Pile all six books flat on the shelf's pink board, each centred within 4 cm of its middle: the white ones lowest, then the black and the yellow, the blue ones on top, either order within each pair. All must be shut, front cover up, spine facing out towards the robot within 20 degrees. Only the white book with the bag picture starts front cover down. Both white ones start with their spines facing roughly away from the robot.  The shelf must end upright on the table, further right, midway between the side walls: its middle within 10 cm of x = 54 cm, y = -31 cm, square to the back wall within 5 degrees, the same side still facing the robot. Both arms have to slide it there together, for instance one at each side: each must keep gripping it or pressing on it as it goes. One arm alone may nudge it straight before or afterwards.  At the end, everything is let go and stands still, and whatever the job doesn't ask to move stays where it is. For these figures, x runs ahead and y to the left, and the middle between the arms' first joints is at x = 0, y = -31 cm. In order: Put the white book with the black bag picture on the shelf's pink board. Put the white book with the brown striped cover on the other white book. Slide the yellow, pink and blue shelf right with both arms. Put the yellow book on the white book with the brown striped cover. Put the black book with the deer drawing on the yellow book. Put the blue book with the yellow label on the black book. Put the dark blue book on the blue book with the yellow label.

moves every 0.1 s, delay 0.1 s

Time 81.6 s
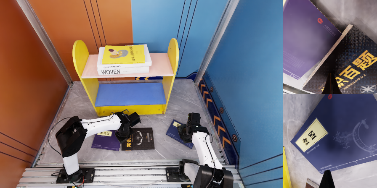C550 R563709339489592537525538411000 L474715331497600498579503561000

L495462498
L496471498
L495484497
L496493498
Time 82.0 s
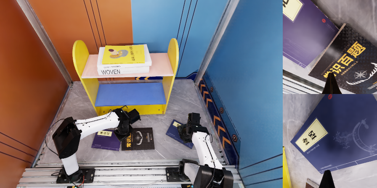C550 R563709339489592537525538411000 L473707331497600498579503561000

L498494499
L499494500
L500494501
L501494502
